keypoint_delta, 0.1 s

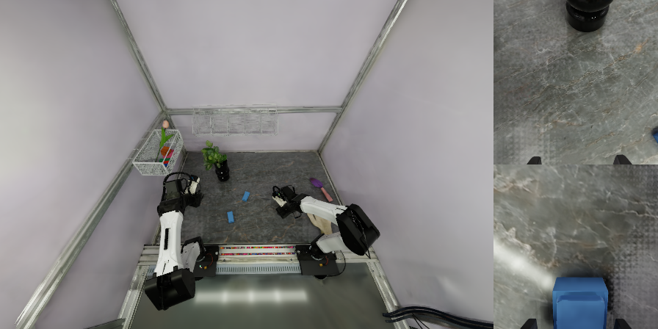R 214 875 340, -14 97 20, 82 0 57, 52. L -266 706 362, 16 77 61, 97 -1 -25, 48. Camera 900, 0 78 63, 100 0 0

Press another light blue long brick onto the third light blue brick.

R502504500496499498503500503 L500500500496500501504500499
